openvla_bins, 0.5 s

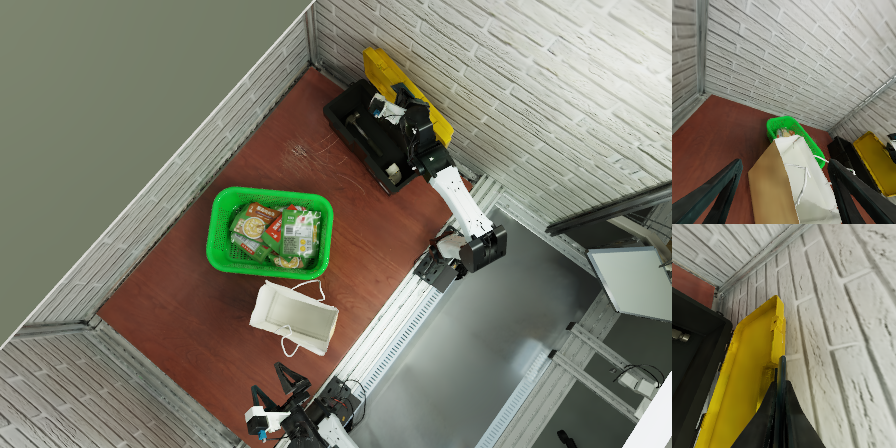R 178 -351 1191, -16 -86 48, 39 -51 -77, 6. L -155 354 1004, -60 -72 34, 63 -69 -36, 88. Camera 1443, 0 -17 -98

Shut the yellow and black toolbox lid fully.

111 143 130 138 140 127 0 128 128 128 128 128 128 255
